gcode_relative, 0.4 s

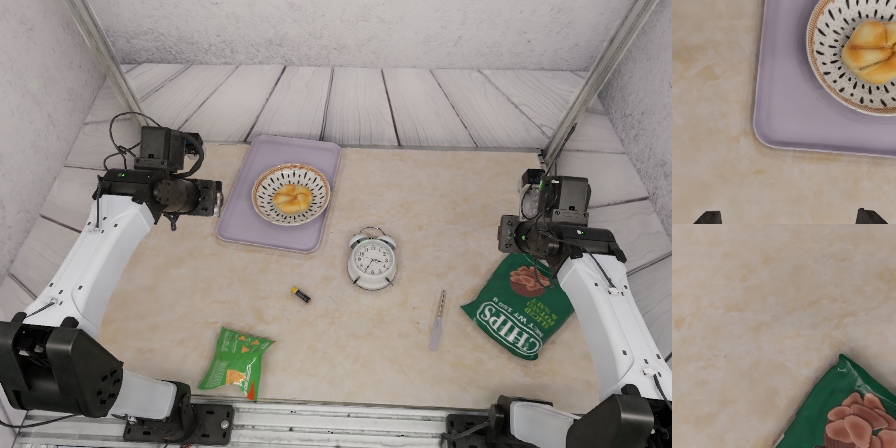R 340 -328 205, 61 -3 -79, -5 -100 1, 35. L 378 285 231, 56 -3 -83, -5 -100 0, 59. Camera -96 -1 867, 55 3 -83, 4 -100 0

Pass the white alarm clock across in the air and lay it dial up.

T1 G91 G1 X-0.1 Y-4.0 Z2.5 A0.4 B-0.2 C-1.0 S35.2
T2 G91 G1 X0.0 Y0.0 Z0.0 A0.0 B0.0 C0.0 S59.7
